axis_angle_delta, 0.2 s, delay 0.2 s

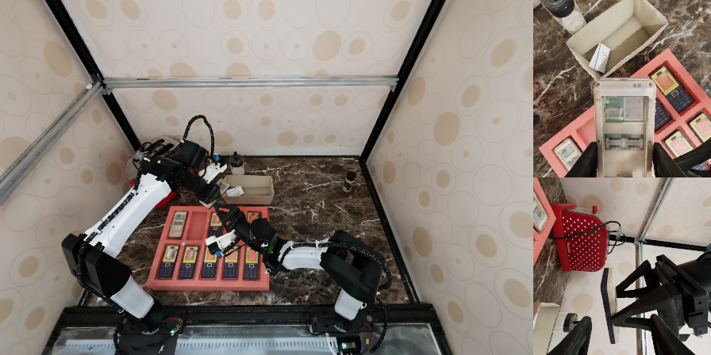R 277 90 232, 64 77 5, -14 6 99, 56. L 345 121 240, 36 -28 -89, -63 -78 0, 47. Camera -129 -55 885, 64 -1 -77, -1 -100 0

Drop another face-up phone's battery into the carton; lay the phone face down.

right position: 2.9 -5.0 -2.6; rotation: 0.62 0.78 -0.10 21.9; gripper: 5.6
left position: -0.7 2.6 -4.7; rotation: 0.05 0.24 0.97 14.7; gripper: 3.6
